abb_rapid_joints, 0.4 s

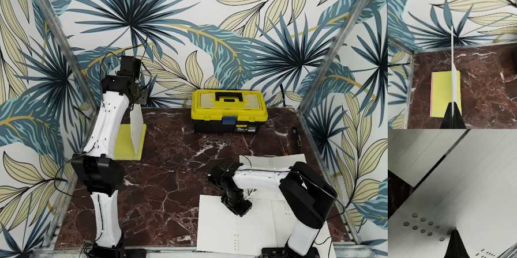R joints 46 104 57 -59 1 96, 160 -138 16, -18 -20 -96, -73 -63 27, 0. L joints -8 120 137 -67 -12 0, 523 264 302, 65 12 -75, -1 -98 -17, 2. Camera -116 48 897, 62 -2 -78, -1 -100 1
T_ROB_R: MoveAbsJ [46.3,103.6,57.0,-59.0,1.3,95.9], vmax, fine, tool0;
T_ROB_R: g_MoveTo 0.0;
T_ROB_L: MoveAbsJ [-8.3,119.6,137.0,-67.3,-12.0,0.0], vmax, fine, tool0;
T_ROB_L: g_MoveTo 2.0;

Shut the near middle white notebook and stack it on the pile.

T_ROB_R: MoveAbsJ [46.0,109.8,61.3,-59.7,0.1,95.9], vmax, fine, tool0;
T_ROB_L: MoveAbsJ [-4.2,115.4,126.0,-59.7,-9.6,3.9], vmax, fine, tool0;
T_ROB_L: g_MoveTo 0.0;
